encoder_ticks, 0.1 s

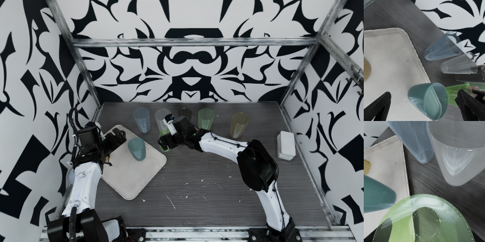R joints 46 128 99 -13 -7 14, 415 133 95, 43 61 -67, 62 -74 -27, 82. L joints 16 68 47 -18 20 -29, 356 351 179, 78 -11 -61, 32 -77 55, 90. Camera -118 66 894, 63 -1 -78, 0 -100 0
2566,3502,3172,1897,1971,2205,82,2226,2822,2584,1843,2272,1719,90

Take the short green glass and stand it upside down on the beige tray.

2517,3420,3088,2037,1824,2373,56,2115,2728,2440,2173,2221,1482,90
